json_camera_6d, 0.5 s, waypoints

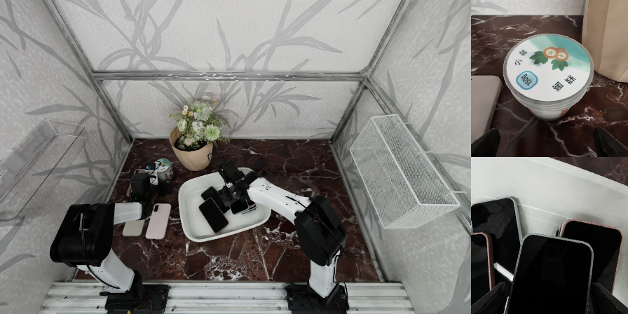R -9 147 854, -16 23 96, 86 -45 25, 76. L -344 107 927, -2 -31 95, 100 -2 1, 87. Camera 847, 0 -62 -78
{"right": {"position": [-0.009, 0.147, 0.854], "rotation": [-0.488, -0.864, 0.124, 0.858, -0.448, 0.252], "gripper": 0.076}, "left": {"position": [-0.344, 0.107, 0.927], "rotation": [-0.010, -0.950, -0.311, 1.000, -0.015, 0.015], "gripper": 0.087}}

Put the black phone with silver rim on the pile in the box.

{"right": {"position": [0.032, 0.124, 0.872], "rotation": [-0.430, -0.902, 0.051, 0.868, -0.396, 0.300], "gripper": 0.056}, "left": {"position": [-0.344, 0.107, 0.927], "rotation": [-0.010, -0.950, -0.312, 1.000, -0.015, 0.015], "gripper": 0.088}}
